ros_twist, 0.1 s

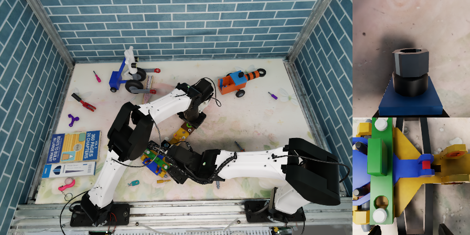R 161 39 43, 34 40 -85, 75 -66 -1, 61. L 356 -39 25, 13 -12 -98, -65 -76 0, 48. Camera -100 31 833, 51 0 -86, -2 -100 -1

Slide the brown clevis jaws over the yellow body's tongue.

right_twist: {linear: {x: 0.005, y: 0.007, z: -0.028}, angular: {x: 0.00, y: 0.00, z: 0.00}}
right_gripper: {position: 0.061}
left_twist: {linear: {x: 0.000, y: 0.000, z: 0.000}, angular: {x: 0.00, y: 0.00, z: 0.00}}
left_gripper: {position: 0.034}
